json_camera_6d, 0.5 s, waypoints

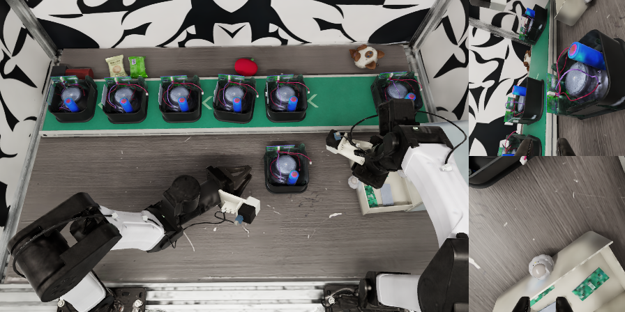R 297 32 824, -8 22 97, 51 -83 23, 16. L 28 42 822, 80 -42 42, 7 77 64, 16. Camera 881, -2 -41 -91
{"right": {"position": [0.297, 0.032, 0.824], "rotation": [-0.854, -0.518, 0.050, 0.514, -0.826, 0.231], "gripper": 0.016}, "left": {"position": [0.028, 0.042, 0.822], "rotation": [0.591, 0.488, -0.643, 0.065, 0.765, 0.641], "gripper": 0.016}}

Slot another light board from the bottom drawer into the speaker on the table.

{"right": {"position": [0.329, 0.058, 0.814], "rotation": [-0.994, -0.097, -0.054, 0.068, -0.920, 0.386], "gripper": 0.017}, "left": {"position": [0.040, 0.055, 0.808], "rotation": [0.279, 0.837, -0.472, -0.125, 0.519, 0.846], "gripper": 0.017}}
